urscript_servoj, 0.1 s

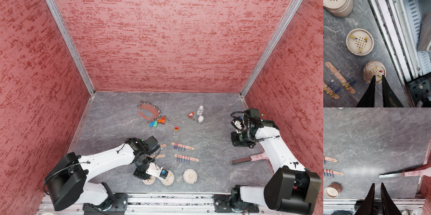R joints -8 76 59 -61 -3 -8, 255 -336 136, 21 0 -98, 0 -100 0, 13. L joints -49 79 46 -53 18 62, 106 105 73, -19 -24 -95, -92 38 9, 13. Camera -124 56 882, 63 -1 -77, 1 -100 1
servoj([-0.1471, 1.3336, 1.0256, -1.0651, -0.0452, -0.1362]) # right
rq_move(220) # right
servoj([-0.8512, 1.3745, 0.8027, -0.9334, 0.3138, 1.0826]) # left
rq_move(220) # left

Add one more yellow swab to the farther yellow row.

rq_move(217) # right
servoj([-0.8616, 1.3908, 0.8071, -0.9119, 0.3479, 1.0960]) # left
rq_move(217) # left
